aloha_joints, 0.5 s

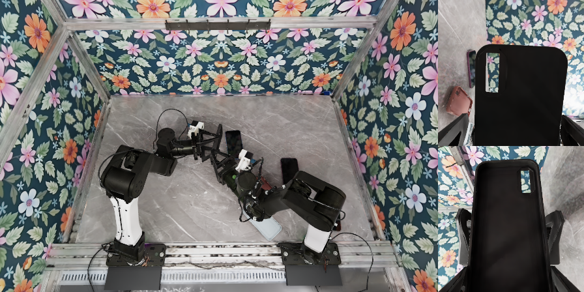R joints 54 104 31 72 17 89, 306 27 167, 80 60 -2, -2 -2 -100, 75. L joints -18 116 50 68 65 -92, 364 23 166, 11 -99 0, 3 0 100, 95. Camera -121 10 970, 51 0 -86, -1 -100 -1
[-0.315, 2.022, 0.865, 1.180, 1.136, -1.610, 1.00, 0.945, 1.806, 0.544, 1.257, 0.300, 1.562, 0.78]

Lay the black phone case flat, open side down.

[-0.315, 2.022, 0.865, 1.179, 1.125, -1.609, 0.61, 0.945, 1.807, 0.544, 1.253, 0.300, 1.565, 0.61]
